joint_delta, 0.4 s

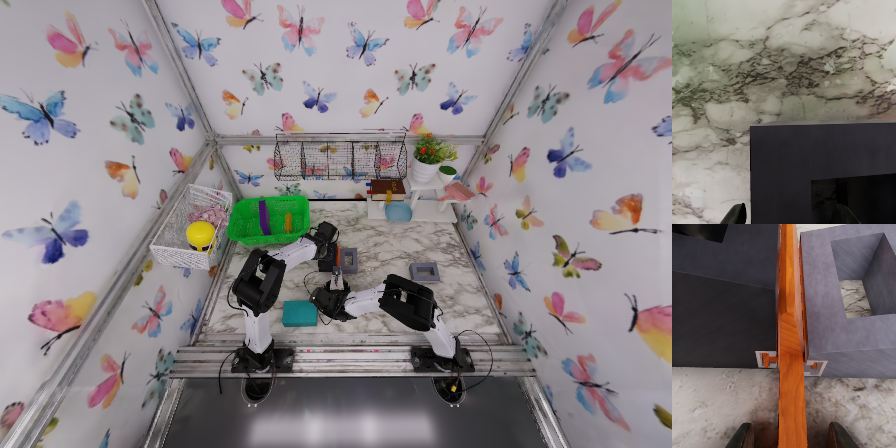R joints 69 125 68 -4 54 53, 285 49 14, 86 -4 -52, -3 -100 2, 37. L joints -30 110 74 -30 -12 -25, 394 117 64, 46 -1 -89, -5 -100 -1, 45. Camera -124 59 888, 64 0 -77, 0 -100 0

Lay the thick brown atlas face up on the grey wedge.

R497499498504498498501 L501504506501495495501
